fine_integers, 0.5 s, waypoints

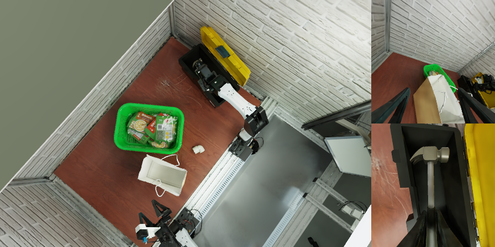R 375 -420 171, 35 -36 -87, -36 -90 23, 17. L 185 258 393, 95 -23 -21, -11 -87 47, 88. Camera 171 26 1443, 11 -14 -98, -78 -62 0
37482,-42023,17146,27345,-4509,5946,1680,18500,25837,39254,21201,2857,16147,8840

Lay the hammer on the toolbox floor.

39963,-45161,13146,29085,-3634,6678,0,18493,25837,39263,21199,2854,16151,8840
